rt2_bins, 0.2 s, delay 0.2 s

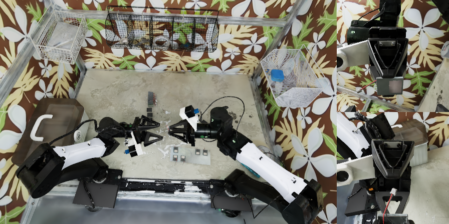R 139 -11 290, 1 98 -18, 96 -5 -26, 22. L 138 43 273, 0 -99 17, -27 -16 -95, 70. Camera -169 -16 926, 52 3 -85, 9 -100 2

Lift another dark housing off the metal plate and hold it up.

0 127 134 126 128 128 128 229 128 128 128 128 128 128 56
